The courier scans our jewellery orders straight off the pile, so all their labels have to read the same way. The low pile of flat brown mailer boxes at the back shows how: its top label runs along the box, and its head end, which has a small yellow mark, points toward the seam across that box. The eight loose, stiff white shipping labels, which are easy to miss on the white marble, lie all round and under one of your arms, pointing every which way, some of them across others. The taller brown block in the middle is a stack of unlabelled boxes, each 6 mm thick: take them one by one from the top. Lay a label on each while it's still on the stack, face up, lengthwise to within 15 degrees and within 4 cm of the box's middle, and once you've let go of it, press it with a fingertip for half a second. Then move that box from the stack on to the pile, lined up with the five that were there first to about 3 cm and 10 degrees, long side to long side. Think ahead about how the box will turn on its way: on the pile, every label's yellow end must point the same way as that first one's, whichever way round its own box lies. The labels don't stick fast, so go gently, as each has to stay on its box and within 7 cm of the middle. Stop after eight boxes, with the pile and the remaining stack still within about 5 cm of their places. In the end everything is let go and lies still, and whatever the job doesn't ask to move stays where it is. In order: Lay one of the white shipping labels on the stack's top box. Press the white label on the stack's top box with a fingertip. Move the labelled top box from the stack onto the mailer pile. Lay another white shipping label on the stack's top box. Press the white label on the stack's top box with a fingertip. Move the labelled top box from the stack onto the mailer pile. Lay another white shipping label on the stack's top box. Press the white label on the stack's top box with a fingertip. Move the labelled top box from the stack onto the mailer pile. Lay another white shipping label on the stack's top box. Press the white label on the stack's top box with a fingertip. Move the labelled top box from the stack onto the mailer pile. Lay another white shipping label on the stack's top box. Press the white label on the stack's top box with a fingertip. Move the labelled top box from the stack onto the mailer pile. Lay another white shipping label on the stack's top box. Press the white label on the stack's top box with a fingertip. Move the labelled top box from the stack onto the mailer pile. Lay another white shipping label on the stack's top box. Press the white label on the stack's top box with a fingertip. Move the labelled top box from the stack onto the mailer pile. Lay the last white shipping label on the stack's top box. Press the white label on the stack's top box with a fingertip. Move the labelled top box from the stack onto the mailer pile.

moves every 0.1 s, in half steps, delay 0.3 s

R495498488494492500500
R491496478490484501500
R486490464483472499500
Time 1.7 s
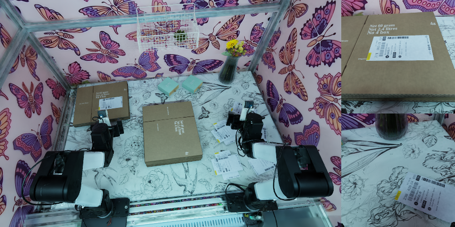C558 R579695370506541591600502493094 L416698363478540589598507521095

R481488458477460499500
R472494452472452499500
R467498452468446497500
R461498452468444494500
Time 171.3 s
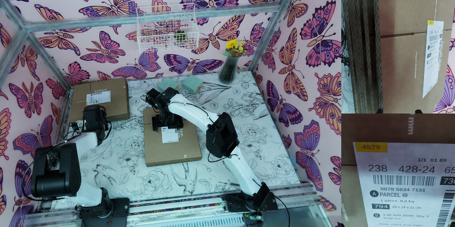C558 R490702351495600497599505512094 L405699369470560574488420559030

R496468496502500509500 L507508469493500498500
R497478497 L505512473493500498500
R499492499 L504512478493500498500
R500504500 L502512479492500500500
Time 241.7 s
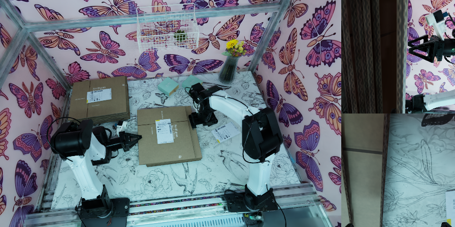C558 R532702355495600498595505530086 L461706342595508529508400502006

R540484502501436499500 L497490494
R540488499501436499500 L499480496
R544494498500436497500 L500464497
R546502493499436496500 L501448499500500497495
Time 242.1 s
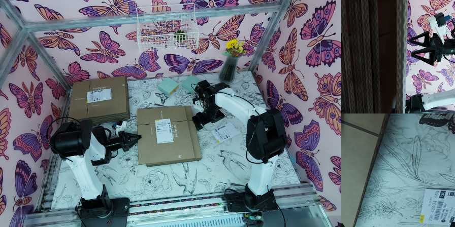C558 R538699355495600497584506554094 L460705342595507529507400503006

R546506493499434496500 L500438500
R546506493499434496500 L500438500
R544506495500434497500 L500438500503502497495
R543506499500436497500 L501438499
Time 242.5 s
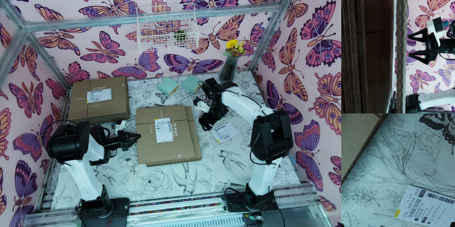C558 R545698356496600497565504576094 L460700342595507530505400505006

R540510499500436497500 L501442499
R538514500500436497500 L503440497500502497495
R537520499501434499500 L501444499
R535522500500434500500 L503452500502502496495
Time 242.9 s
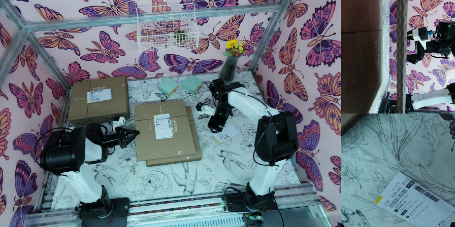C558 R552699355498600497537504593094 L460690342595505530504400504006

R531528501500436500500 L501466501
R527532503501436499500 L501476501
R523538501501436499500 L501478501508504500495
R523538501501436499500 L501480501511504500495
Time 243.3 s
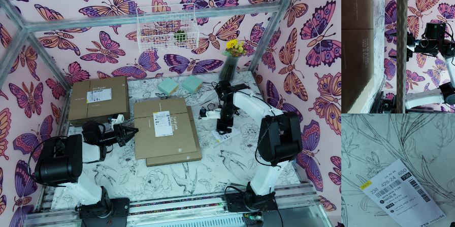C558 R557701355499600496513504599094 L460686342595505530503400507006

R514526503501452499500 L501480501513504502495
R514524503500456500500 L501480501513502502495
R513524502500460500500 L500482503511502503495
R517526498497462500500 L500484503510502502495
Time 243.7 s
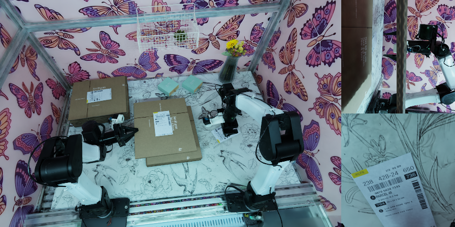C558 R561706355499600497483502598094 L460686342595504530502400508006

R513524496497470500500 L500490503507502502495
R510522496497476500500
R510524493496478498500
R512526492494480500500
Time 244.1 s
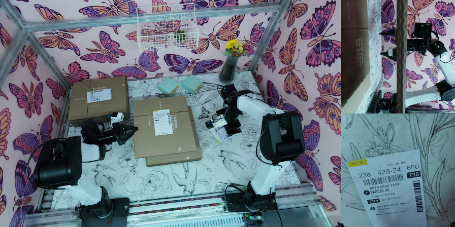C558 R563708355499600499469501595094 L460683342596503529503400503006

R514526492494480500500
R510522493494486500500
R506520492494490500500
R503516492494494500500
